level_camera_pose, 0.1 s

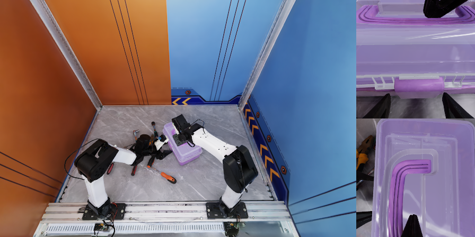R 11 750 483, -17 88 45, 88 -6 46, 0. L -66 828 466, 81 43 39, 44 -2 -90, 70. Camera 883, 0 76 65, 100 0 0
R503687371483588545588494546000 L483707367581543539544498410070

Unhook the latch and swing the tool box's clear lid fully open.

R503690370483589543588494547000 L484706367581542541546499411070
